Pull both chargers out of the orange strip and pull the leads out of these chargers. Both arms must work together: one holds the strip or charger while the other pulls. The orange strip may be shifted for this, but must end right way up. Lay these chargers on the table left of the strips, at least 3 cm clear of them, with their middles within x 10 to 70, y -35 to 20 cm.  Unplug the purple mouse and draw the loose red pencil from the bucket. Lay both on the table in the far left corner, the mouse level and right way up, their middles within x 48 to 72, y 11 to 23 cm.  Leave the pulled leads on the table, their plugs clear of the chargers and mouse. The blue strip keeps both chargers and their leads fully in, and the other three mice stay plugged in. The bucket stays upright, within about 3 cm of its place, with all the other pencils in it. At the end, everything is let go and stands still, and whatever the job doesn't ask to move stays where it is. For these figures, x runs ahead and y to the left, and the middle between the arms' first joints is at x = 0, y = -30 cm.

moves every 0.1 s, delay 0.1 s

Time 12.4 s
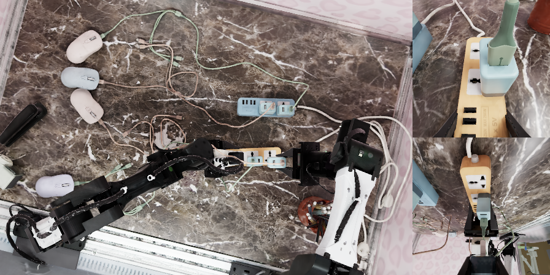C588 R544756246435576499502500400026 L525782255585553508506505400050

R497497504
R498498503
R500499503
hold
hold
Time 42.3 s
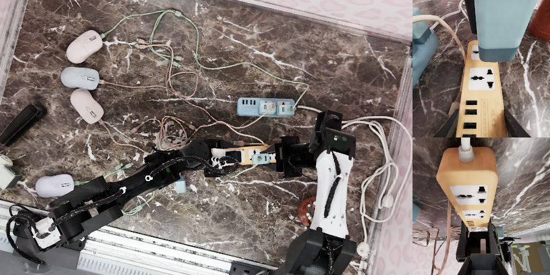C588 R537770248434574489510494401026 L524780256587548511510505401050

R500474499503500501490 L499502499
R500477499503500501490 L499502499
R499479498503500501490 L499502499
R499481498503500501490 L499502499
R499482498504500501490 L499502499
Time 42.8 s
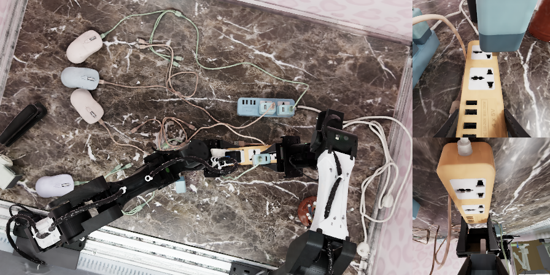C588 R537768248433574488510493401026 L524780256587548511510505401050

R500482499504500501490 L499502499
R500484500504501501490 L500502499
R500488500503501501490
R501496500
hold
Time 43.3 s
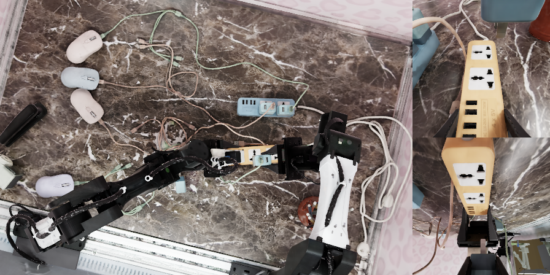C588 R537763248432573491510497401026 L524780256587548511510505401050

R501503500
R500503500
R500503500
R500503500
R500503500
R500503500
R500503500
R500503500
R500502500
R500502500 L500501500500500501514
R500502500 L499501500500500501511
R500502500 L499501500500500501510
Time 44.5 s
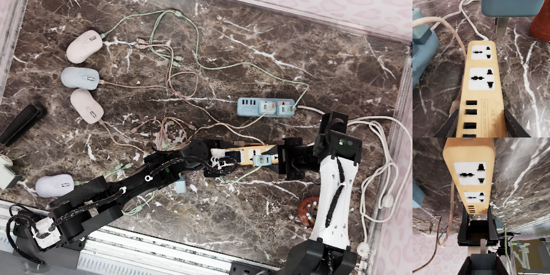C588 R537763248432573492510498401026 L523783255586551510510504401060

R500502500 L503491502502500497500
R500502499 L506484504503500495500
L506484504503500495500
L503476504503500494500
L500469503503500494500
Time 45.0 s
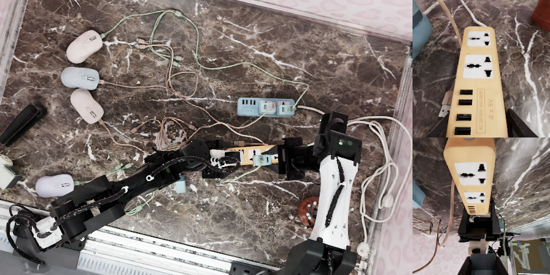C588 R537763248432573492510498400026 L523785255585552509509503400060

L497449502503500492500
L495431501503500491500
L499415499502500490500
L504407498502501489500
L506411497501500490500
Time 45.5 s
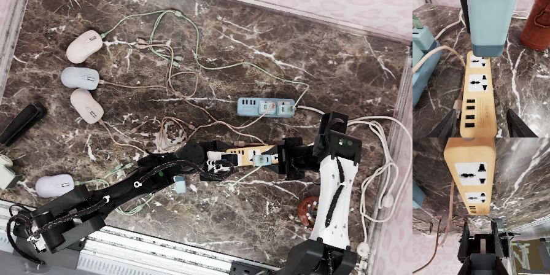C588 R537763248432573492510498401026 L521764253588546511509505401060

L508414498500500491500
L507429497500500493500
L505443496499500494500
L502462497499500496500
L501474498499500497500
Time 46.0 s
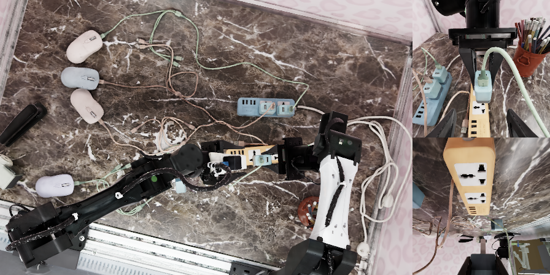C588 R537763248432573491510497401026 L523744253591540511509505401060

L501477499500500496500
L502474500501500495500
L503472501501500494500
L503471501501500494500
L503472501502500494500
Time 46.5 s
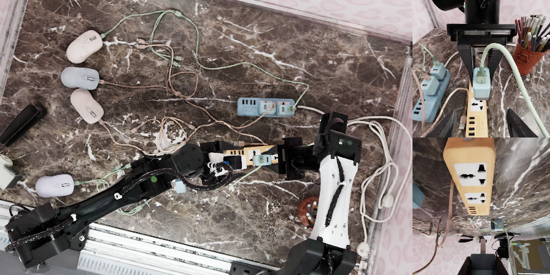C588 R537763248432573491510497401026 L523744253590542510509504401060

L502478501502500495500
L501489500501500497500
hold
L501502500
L501502500
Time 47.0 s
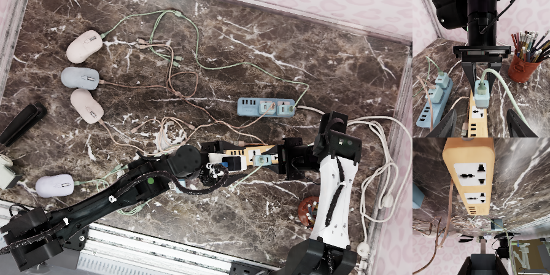C588 R537763248432573491510497401026 L523738253592538511510505401060

L501502500
L501502500
L501502500
L501503500
L501503500
L500504500
L500504500
